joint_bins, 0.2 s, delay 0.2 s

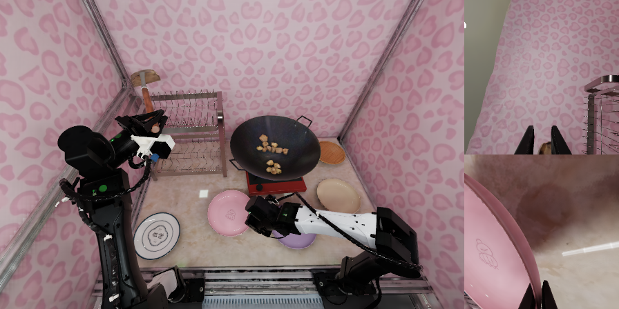R joints 60 91 59 -29 5 89, 205 18 99, 31 37 -87, -42 -77 -48, 6. L joints 19 68 90 -6 60 70, 315 261 564, 75 -65 13, 3 -17 -99, 18. Camera -96 80 871, 66 0 -75, -3 -100 -3

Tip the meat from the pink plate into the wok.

129 133 121 139 128 132 0 128 128 128 128 128 128 0
